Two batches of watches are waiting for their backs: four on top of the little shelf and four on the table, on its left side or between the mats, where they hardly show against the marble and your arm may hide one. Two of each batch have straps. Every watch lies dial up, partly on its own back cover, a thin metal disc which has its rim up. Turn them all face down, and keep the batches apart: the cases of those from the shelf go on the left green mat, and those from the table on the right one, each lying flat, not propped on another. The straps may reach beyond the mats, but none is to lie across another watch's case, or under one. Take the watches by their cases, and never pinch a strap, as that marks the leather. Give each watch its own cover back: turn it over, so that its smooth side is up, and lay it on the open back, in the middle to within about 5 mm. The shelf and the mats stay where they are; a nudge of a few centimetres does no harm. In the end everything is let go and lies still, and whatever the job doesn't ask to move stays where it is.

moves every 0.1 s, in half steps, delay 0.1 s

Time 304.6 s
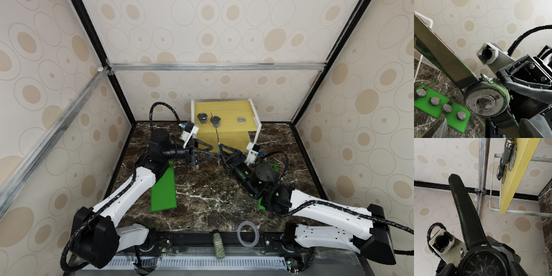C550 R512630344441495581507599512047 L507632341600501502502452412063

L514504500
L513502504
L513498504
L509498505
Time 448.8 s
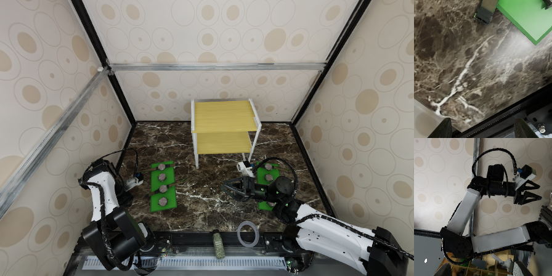C550 R515648315401488512489599511053 L410694316500600500577500436055

hold
hold
hold
hold
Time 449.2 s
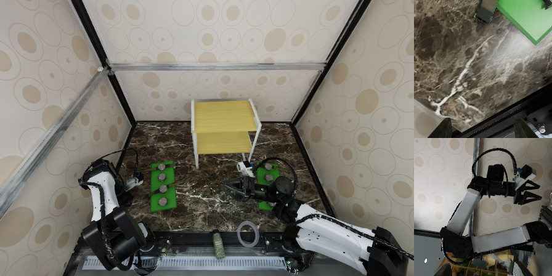C550 R515648315401488512489599511053 L410694316500600500577500436055

done
